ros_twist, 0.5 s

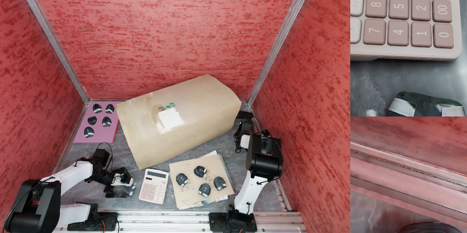R 370 -512 25, 23 -73 -65, -95 -30 1, 89. L 138 177 33, -10 -66 -74, -98 17 -2, 81. Camera -122 -45 878, 64 -1 -77, 0 -100 1

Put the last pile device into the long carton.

right_twist: {linear: {x: -0.001, y: 0.000, z: -0.001}, angular: {x: 0.00, y: 0.00, z: 0.00}}
right_gripper: {position: 0.090}
left_twist: {linear: {x: -0.021, y: -0.004, z: -0.015}, angular: {x: 0.00, y: 0.05, z: -0.06}}
left_gripper: {position: 0.082}
